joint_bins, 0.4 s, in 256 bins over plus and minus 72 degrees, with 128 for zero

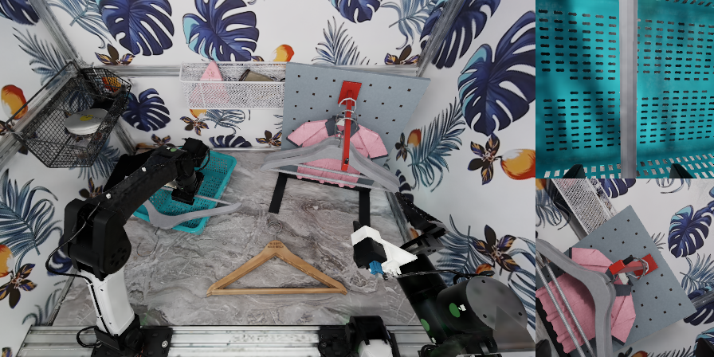R joints 2 22 61 -38 -13 -56, 165 -263 423, 97 25 2, 12 -55 83, 93. L joints -20 115 101 -65 -16 -95, 419 205 127, 26 19 -95, 95 -25 21, 53. Camera -55 -61 798, 63 0 -78, 0 -100 0

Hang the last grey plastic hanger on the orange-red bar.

128 128 128 128 128 128 255 128 129 129 127 128 129 148
